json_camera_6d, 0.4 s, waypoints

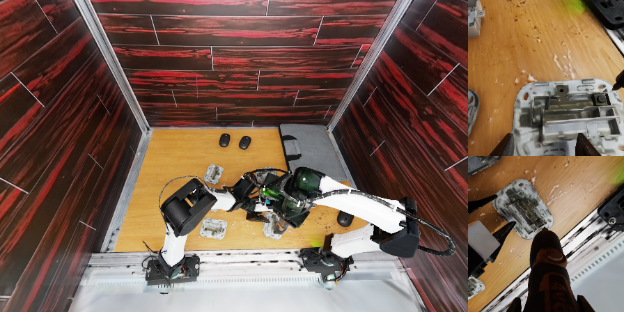R 184 224 674, 2 64 77, 72 52 -45, 43. L 149 264 843, 79 52 34, -26 77 -58, 45. Camera 862, 1 -60 -80
{"right": {"position": [0.184, 0.224, 0.674], "rotation": [0.689, -0.569, 0.449, 0.725, 0.520, -0.453], "gripper": 0.043}, "left": {"position": [0.149, 0.264, 0.843], "rotation": [0.563, -0.372, -0.738, -0.256, 0.771, -0.584], "gripper": 0.045}}

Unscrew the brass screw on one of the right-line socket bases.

{"right": {"position": [0.182, 0.221, 0.679], "rotation": [0.693, -0.572, 0.439, 0.720, 0.535, -0.442], "gripper": 0.000}, "left": {"position": [0.147, 0.274, 0.850], "rotation": [0.573, -0.375, -0.729, -0.262, 0.759, -0.596], "gripper": 0.045}}
